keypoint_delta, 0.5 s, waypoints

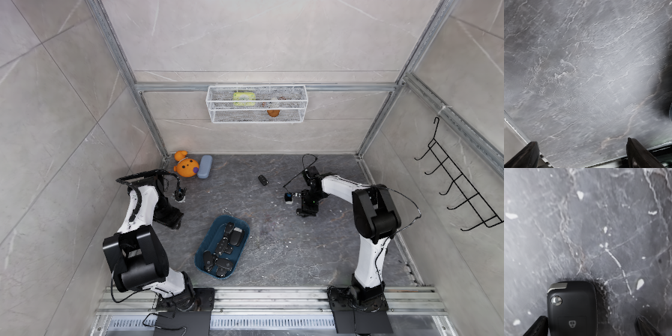R 248 866 483, -14 99 6, 15 -4 99, 67. L -323 761 361, -1 100 -1, 92 0 -38, 68. Camera 887, 0 76 65, 100 0 0

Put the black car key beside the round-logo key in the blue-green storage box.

R502504492496496485495505494 L500500501505499497496500500
